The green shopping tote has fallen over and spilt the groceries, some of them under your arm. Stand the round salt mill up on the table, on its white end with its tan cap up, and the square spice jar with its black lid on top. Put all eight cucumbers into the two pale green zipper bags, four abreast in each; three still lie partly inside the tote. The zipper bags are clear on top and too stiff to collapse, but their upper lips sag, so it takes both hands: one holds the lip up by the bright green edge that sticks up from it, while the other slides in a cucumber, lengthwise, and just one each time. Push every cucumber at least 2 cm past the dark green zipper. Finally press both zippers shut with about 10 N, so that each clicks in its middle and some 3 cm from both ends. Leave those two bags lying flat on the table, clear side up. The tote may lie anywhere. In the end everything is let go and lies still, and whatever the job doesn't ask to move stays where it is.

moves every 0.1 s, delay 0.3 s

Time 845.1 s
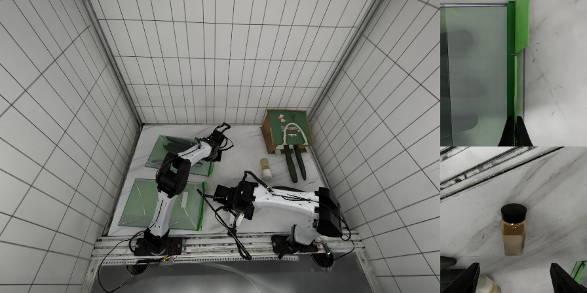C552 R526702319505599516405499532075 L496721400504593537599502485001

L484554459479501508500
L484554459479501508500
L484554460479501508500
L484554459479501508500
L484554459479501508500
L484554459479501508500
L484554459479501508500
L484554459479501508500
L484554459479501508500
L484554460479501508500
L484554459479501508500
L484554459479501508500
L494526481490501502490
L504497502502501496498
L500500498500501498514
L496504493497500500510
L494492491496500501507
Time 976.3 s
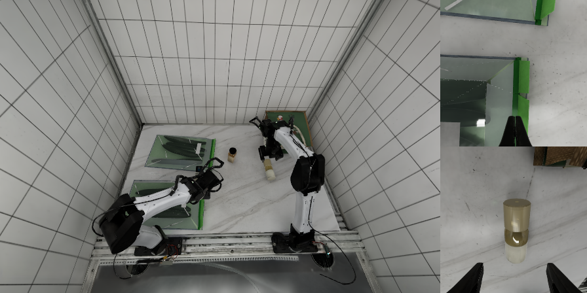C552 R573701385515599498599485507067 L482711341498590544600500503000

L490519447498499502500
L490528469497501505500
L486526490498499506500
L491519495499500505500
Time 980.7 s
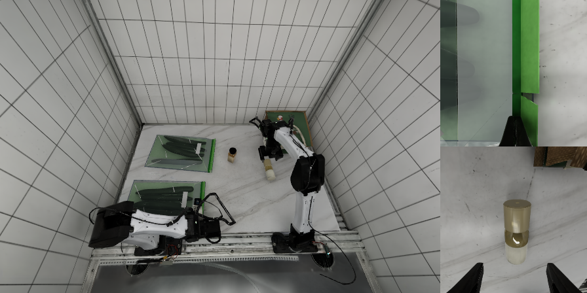C552 R573703386515599499599485507067 L481723310500590543600501499000

R507544513500500500500 L496467494496504504500
R504528509500500500500 L498470497492506503517
R503518505500500500500 L497471501490508504517
R502511503 L497463511488506503540
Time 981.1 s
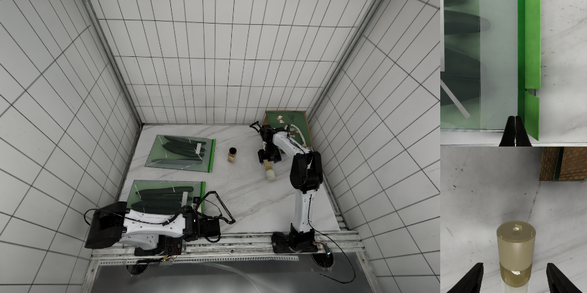C552 R575716389515599500599485507067 L480717310498591542600503499000

R502510500498500499500 L499455519487505501531
R502509500 L502458520491502499530
R502508500 L502467517494501498515
R502507500 L501483510497501499507
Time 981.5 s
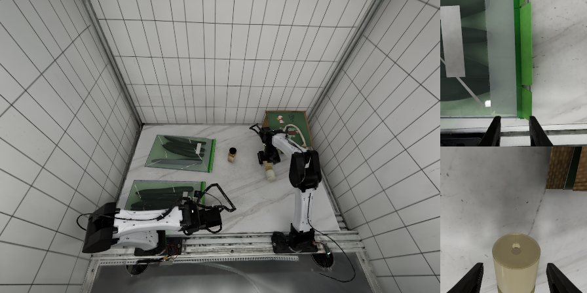C552 R576720390515599500599485506067 L481707313498594534600504496037

R502507501 L501491507500500499500
R502506501 L501494504
R501503501 L502495503
R501500502 L502495503
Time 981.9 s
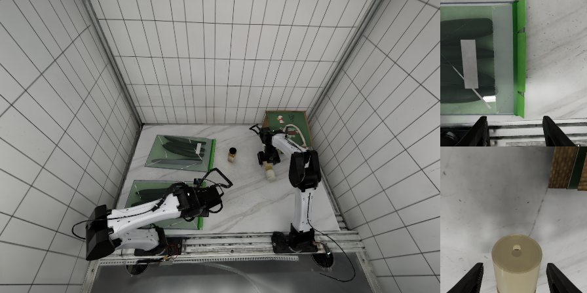C552 R576721390515599499599485506067 L481698319500595530600501498059

R501498502 L502495503
R501498502 L502495503
R500498502 L502495503
R500498502501500500460 L502494503
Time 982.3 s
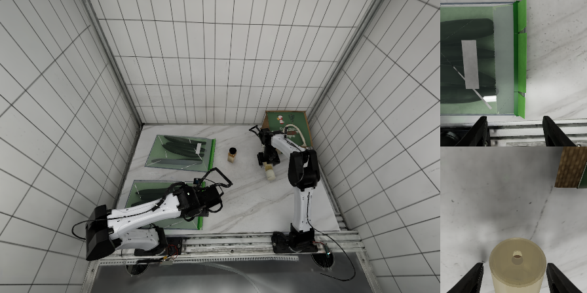C552 R576722390516599497599485507067 L481698319500595530600501498059

R499498502501500501460 L502494503
R499498502501500501472 L502496502
R499498502501500501479 L500498501
R499498502501500501479
R499498502501500501479
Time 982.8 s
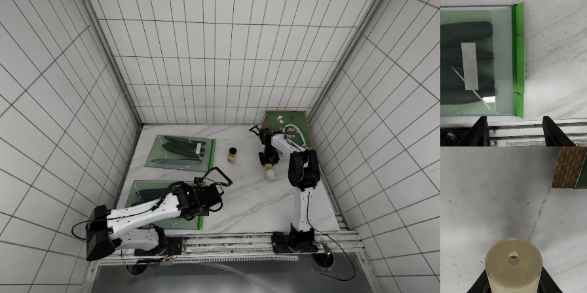C552 R577722390516599497599484507042 L482697320501595531600500498059

R499498502
R499498502
R499498501
R499498501
R499498501
R499498501
R499498501
R499498501
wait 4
R498485501503500499490
R497471502505501499490
R491456519520500500490
R487443534534500501490
R485443540543499502490
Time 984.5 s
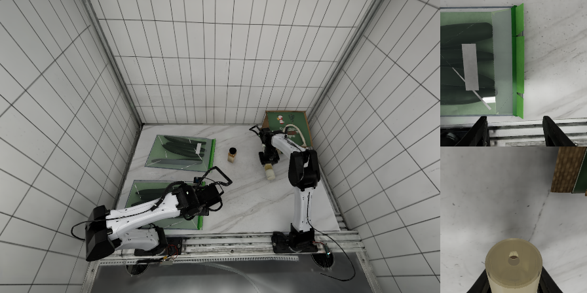C552 R576722391515599499599485507042 L482697320501595531600500498059

R485451541546499503490
R488464539545500503490
R489469540545500503490
R488465541546500503490
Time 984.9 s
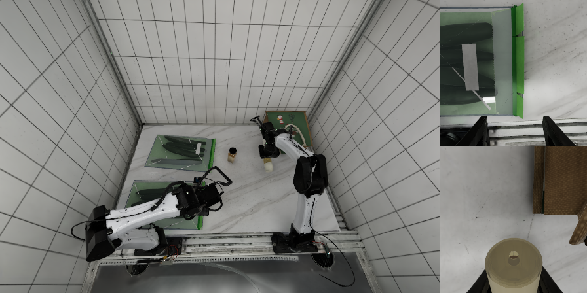C552 R572708398511596527599487505042 L482697320501595531600500498059

R487456542549500504490
R486448543551499505490
R486443542553499506490
R486440540554499506490
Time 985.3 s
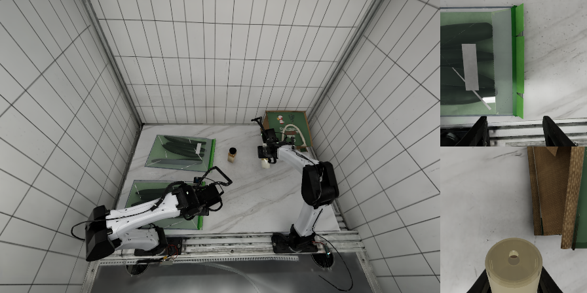C552 R569707404507580560599490502042 L482697320501595531600500498059

R485437538555499507490
R484434536556499507490
R484436534556499508490
R486455529551499507490
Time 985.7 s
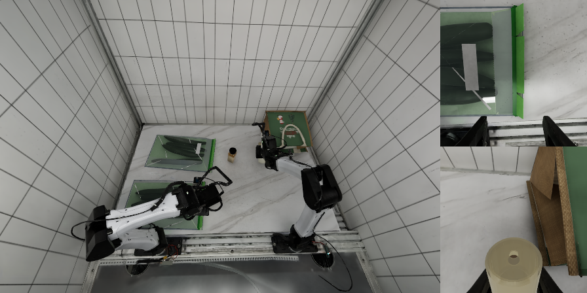C552 R566703411502557582600493502042 L482697320501595531600500498059

R488469523547499507490
R492486513533500505490
R496497505521501504490
R498488501516501504490
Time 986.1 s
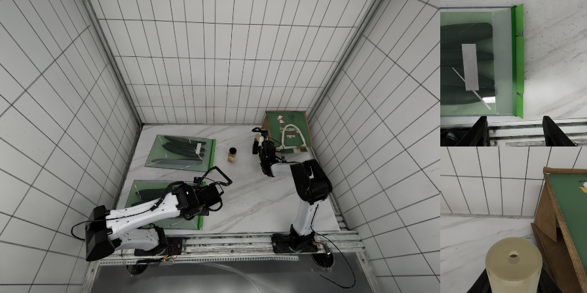C552 R562698421498522598600497503042 L482697320501595531600500498059

R498491499512501504490
R498495499509501503490
R499499498506501502490
R499499498505501502490
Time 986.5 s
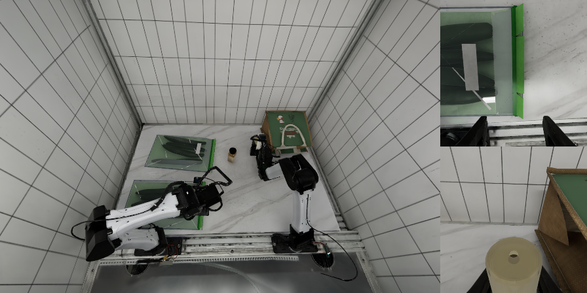C552 R561703424497510599600498503042 L482697320501595531600500498059

R499498498505501501490
R499499498504501501490
R499499498504501501490
R498499498504501501490
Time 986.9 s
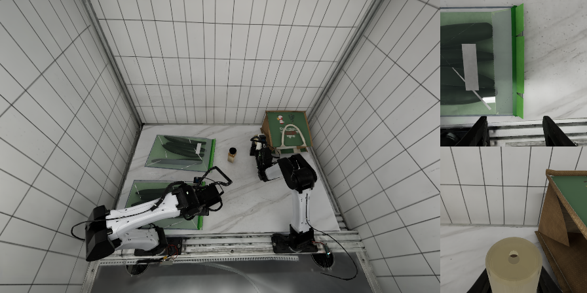C552 R561703424497507600600498503042 L482697320501595531600500498059

R498499498504501501490
R499498498504500501490
R499498498503500501490
R499498498
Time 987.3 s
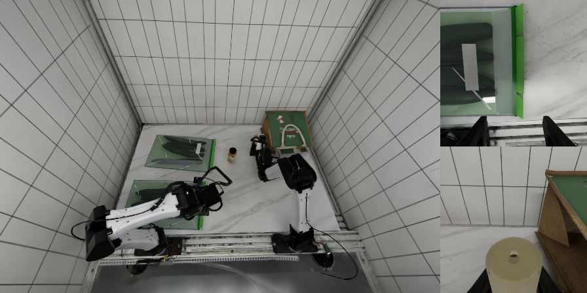C552 R561703424497506600600499503042 L482697320501595531600500498059

R499498498
R500499499
hold
hold
